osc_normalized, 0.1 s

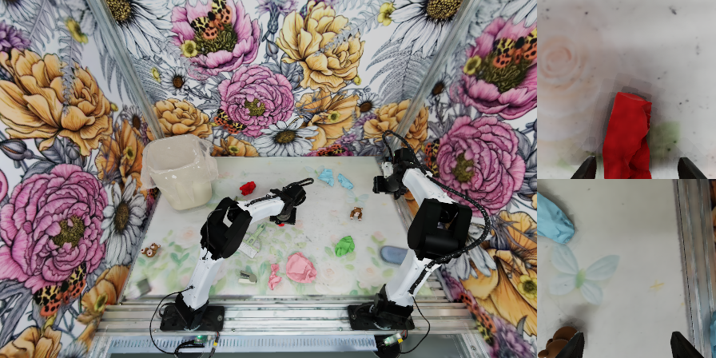R 439 -417 130, 40 -11 -91, -13 -99 6, 63. L 371 -4 20, 32 -5 -95, -16 -99 0, 60. Camera -128 56 880, 64 0 -77, 0 -100 -1

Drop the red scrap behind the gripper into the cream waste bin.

[0.000, 0.000, 0.000, 0.000, 0.000, 0.000, -0.36, 0.002, 0.001, -0.010, 0.000, 0.000, 0.000, -0.24]
